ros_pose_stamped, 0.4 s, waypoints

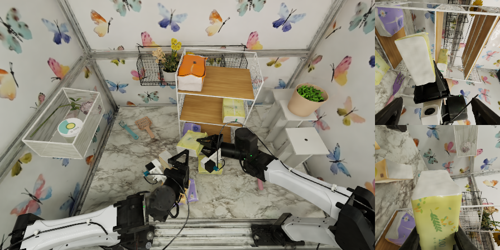R 294 9 239, 37 90 -25, 32 13 94, 35. L 197 67 284, 90 -42 -13, 15 1 99, 89. Camera -51 62 797, 63 0 -78, -1 -100 0
right_pose: {position: {x: 0.2938, y: 0.0089, z: 0.2395}, orientation: {x: 0.247, y: 0.752, z: 0.610, w: 0.045}}
right_gripper: {position: 0.0347}
left_pose: {position: {x: 0.1966, y: 0.0671, z: 0.2841}, orientation: {x: 0.618, y: 0.426, z: 0.333, w: 0.570}}
left_gripper: {position: 0.0894}

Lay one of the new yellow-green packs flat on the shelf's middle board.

right_pose: {position: {x: 0.2896, y: 0.0169, z: 0.2771}, orientation: {x: 0.178, y: 0.730, z: 0.656, w: 0.077}}
right_gripper: {position: 0.0186}
left_pose: {position: {x: 0.2005, y: 0.0773, z: 0.2917}, orientation: {x: 0.587, y: 0.461, z: 0.341, w: 0.571}}
